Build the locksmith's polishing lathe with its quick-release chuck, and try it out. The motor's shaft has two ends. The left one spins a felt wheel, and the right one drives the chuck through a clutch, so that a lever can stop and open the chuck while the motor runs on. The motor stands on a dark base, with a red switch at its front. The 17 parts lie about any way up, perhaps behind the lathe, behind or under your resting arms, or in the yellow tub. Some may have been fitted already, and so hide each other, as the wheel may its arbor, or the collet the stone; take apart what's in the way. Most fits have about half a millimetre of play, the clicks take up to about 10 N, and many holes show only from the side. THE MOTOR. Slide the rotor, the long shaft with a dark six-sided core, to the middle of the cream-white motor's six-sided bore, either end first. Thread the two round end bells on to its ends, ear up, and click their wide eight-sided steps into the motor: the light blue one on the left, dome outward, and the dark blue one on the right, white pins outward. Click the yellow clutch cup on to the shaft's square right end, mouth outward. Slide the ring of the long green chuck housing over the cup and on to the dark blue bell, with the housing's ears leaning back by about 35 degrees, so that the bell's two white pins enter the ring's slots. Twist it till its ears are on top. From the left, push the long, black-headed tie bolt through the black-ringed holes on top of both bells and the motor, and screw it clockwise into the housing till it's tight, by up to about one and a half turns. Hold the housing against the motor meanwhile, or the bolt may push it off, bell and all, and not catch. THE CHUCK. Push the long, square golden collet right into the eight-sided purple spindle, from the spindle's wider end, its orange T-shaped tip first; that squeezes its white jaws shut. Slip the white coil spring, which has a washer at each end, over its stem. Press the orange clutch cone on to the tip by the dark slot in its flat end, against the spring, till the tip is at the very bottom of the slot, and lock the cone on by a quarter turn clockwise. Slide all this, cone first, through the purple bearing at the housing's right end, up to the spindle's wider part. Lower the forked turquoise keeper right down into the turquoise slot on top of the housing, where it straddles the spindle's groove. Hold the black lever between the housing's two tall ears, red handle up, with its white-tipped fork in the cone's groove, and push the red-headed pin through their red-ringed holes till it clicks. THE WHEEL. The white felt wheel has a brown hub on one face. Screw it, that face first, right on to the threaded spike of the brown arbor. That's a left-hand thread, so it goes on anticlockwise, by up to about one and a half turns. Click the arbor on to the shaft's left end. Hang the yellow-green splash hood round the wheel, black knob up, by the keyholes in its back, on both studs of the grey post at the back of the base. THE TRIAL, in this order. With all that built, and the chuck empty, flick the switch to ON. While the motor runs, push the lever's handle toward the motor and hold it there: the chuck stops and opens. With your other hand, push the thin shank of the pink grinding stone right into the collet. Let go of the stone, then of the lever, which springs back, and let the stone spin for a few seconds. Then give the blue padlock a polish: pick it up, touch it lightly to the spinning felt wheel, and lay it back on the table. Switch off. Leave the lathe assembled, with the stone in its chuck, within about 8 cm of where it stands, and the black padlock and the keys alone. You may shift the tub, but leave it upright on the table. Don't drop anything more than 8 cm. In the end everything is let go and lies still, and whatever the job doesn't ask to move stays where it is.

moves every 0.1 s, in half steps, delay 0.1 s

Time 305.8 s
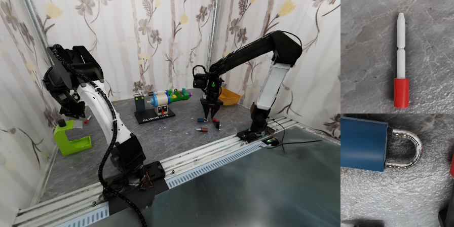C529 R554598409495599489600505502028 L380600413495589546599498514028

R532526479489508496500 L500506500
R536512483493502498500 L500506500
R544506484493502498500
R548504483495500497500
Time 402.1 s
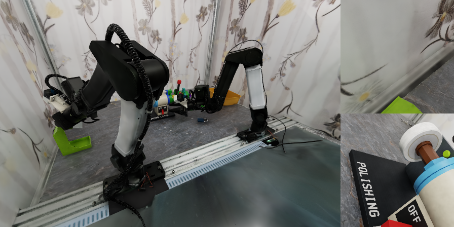C529 R499587423403520515500440580033 L388579367416550523527500596022

hold
hold
hold
hold
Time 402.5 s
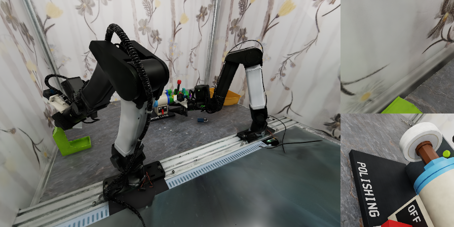C529 R499587423403520515500440580033 L388579367416550523526500597022

hold
L512470514500512500490
L520438530501522502490
L535438549501536502490
L548454564501550504490
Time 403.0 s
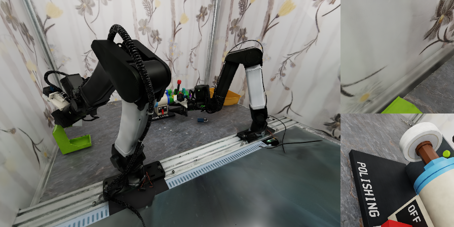C529 R499587423403520515500440580033 L389572370417548527531500595022

L559490568497556500490
L565510571493560495490
L567510574495562497490
L569508573496564498490
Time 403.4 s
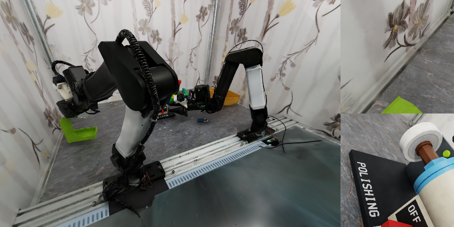C529 R499587423403520515500440580033 L396570380426549546553501585022

L569502573498566501490
L571500573500566500490
L573498575501566502490
L573496578501566502490
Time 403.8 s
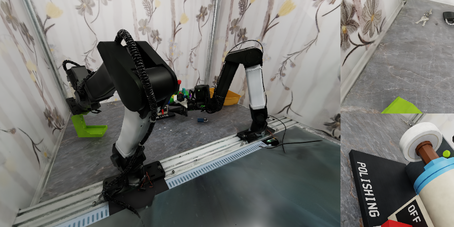C529 R499587423403520515500440580033 L404571389441549564574501567022

L570494577501566502490
L568488576503566503490
L568484576503566503490
L571486573504566502490
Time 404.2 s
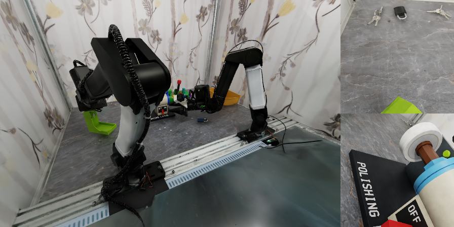C529 R499587423403520515500440580033 L412571400461550577590501545022

L574488573504568502490
L576490569504568502490
L578490568504568502490
L578488565504568502490
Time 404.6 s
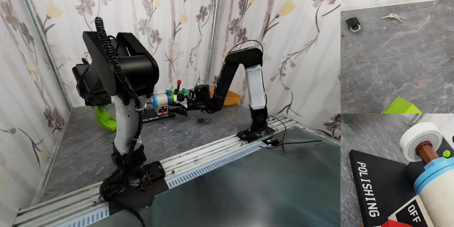C529 R499587423403520515500440580033 L421571411484551585598501518022

L578488562506568501490
L578488560504566499490
L583490559503566497490
L585492554503566497490
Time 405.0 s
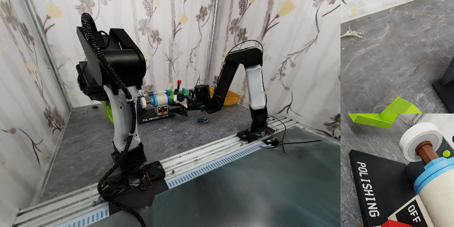C529 R499587423403520515500440580033 L429570422507550586599503490022

L571494535503552495490
L568498519503538495490
L566498510502526493490
L567496512502522493490
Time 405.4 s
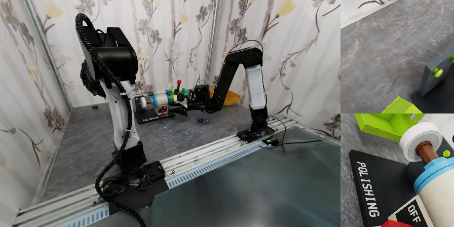C529 R499587423403520515500440580033 L436569428521550584596504473022

L559496511502518493490
L545496507502514493490
L535496505502510493490
L531496506502508493490
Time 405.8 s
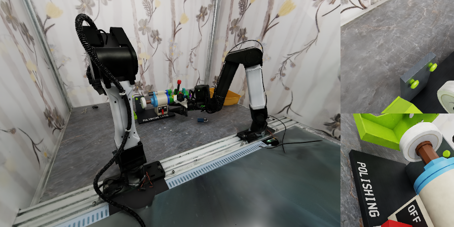C529 R499587423403520515500440580033 L443569430527550582595503467022

L529496507503508495490
L526496507503508495490
L525496508503508495490
L519498505502506496490
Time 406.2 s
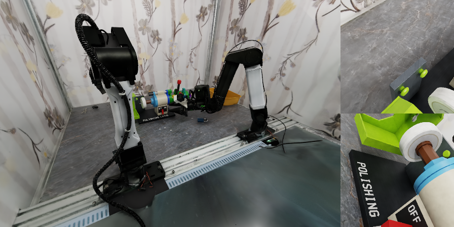C529 R499587423403520515500440580033 L446569431529550582594503466022

L515498503502506496490
L510498499502504496490
L508496501502504496490
L508496501503504497490
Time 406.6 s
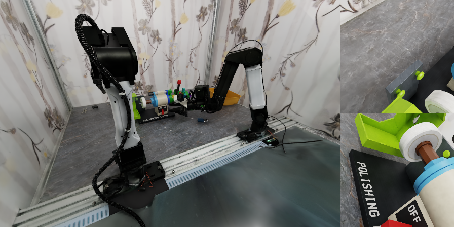C529 R499587423403520515500440580033 L447569431529550582594502465022

L510496499503504497490
L510496499503504497490
L509498498502504496490
L509500498502504496490
L507500496
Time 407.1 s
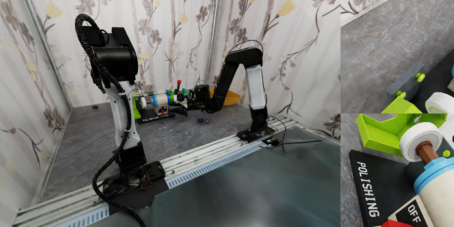C529 R499587423403520515500440580033 L447569432529549582594502465022

L507502496
L505504496
L503504497
L502504496
